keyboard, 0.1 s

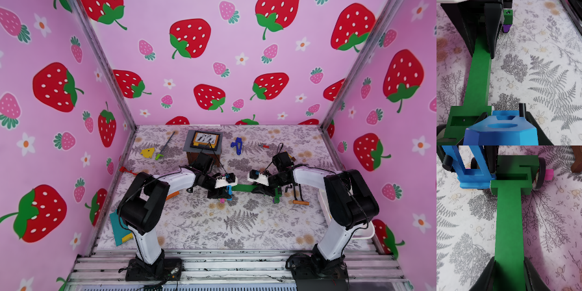R 157 840 434, -71 70 7, 9 0 100, 28. L 39 814 403, 76 64 -7, -10 1 -100, 39. Camera 885, -1 77 64, 100 1 0

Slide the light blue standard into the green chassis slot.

R> a2 s1 x28 L> d2 r1 z15
